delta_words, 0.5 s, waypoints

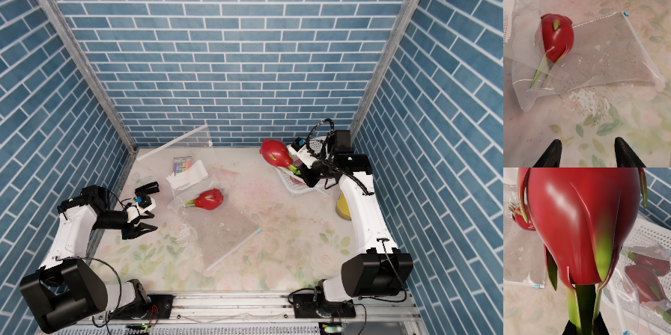R 157 605 484, -50 71 49, 68 -3 73, 12. L -345 725 354, 63 72 29, 43 -2 -90, 50. Camera 889, 0 77 64, 100 0 0

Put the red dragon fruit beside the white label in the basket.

R right 139 down 29 away 121 tipnear 1 cw 16 tipright 7 close 6 L right 0 tipaway 0 close 1
